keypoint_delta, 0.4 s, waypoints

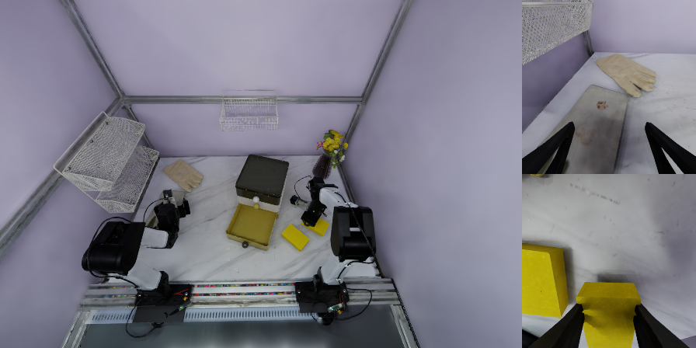R 235 850 419, -6 100 2, 58 2 82, 56. L -413 816 486, -32 37 87, 95 11 30, 95. Camera 891, 1 77 63, 100 -1 0

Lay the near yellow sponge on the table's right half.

R504521507529502536487498468 L500500500
